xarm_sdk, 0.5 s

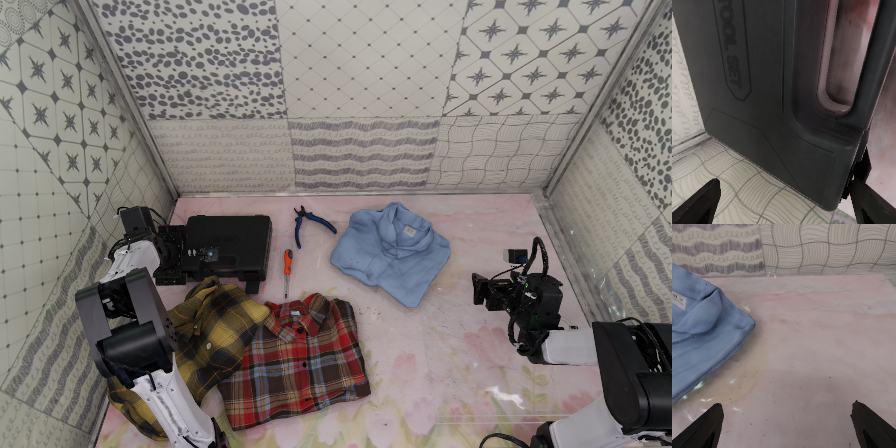R 386 -298 84, 90 9 -43, 6 -100 -6, 94. L 460 468 89, 57 0 -82, -82 -1 -57, 94. Camera -112 77 893, 64 0 -77, -1 -100 -1
right.set_servo_cartesian([386.2, -297.7, 84.4, -171.7, -64.0, -3.8])
right.set_gripper_position(850)
left.set_servo_cartesian([459.7, 467.8, 88.9, -145.1, -0.5, -89.6])
left.set_gripper_position(847)

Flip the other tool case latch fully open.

right.set_servo_cartesian([386.3, -297.6, 84.7, -171.6, -64.1, -3.8])
left.set_servo_cartesian([458.1, 468.4, 86.1, -145.3, -0.3, -89.6])
left.set_gripper_position(850)
